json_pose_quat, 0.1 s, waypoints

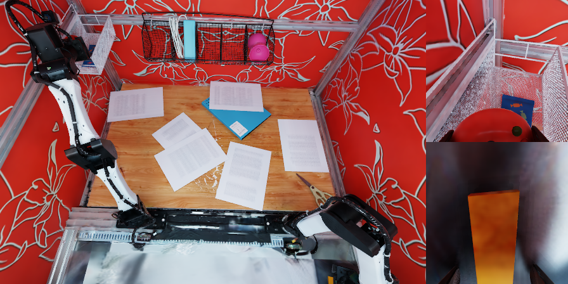R -196 -450 10, -1 -5 -100, -98 21 0, 60. L 522 530 440, 90 30 -32, 31 -95 -1, 64. Camera -121 23 939, 47 0 -88, 3 -100 2
{"right": {"position": [-0.196, -0.450, 0.010], "rotation": [0.020, 0.627, -0.778, 0.019], "gripper": 0.060}, "left": {"position": [0.522, 0.530, 0.440], "rotation": [0.095, -0.802, -0.126, -0.576], "gripper": 0.064}}

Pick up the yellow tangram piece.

{"right": {"rotation": [0.017, 0.629, -0.777, 0.013]}, "left": {"position": [0.524, 0.530, 0.441], "rotation": [0.090, -0.798, -0.125, -0.583], "gripper": 0.052}}
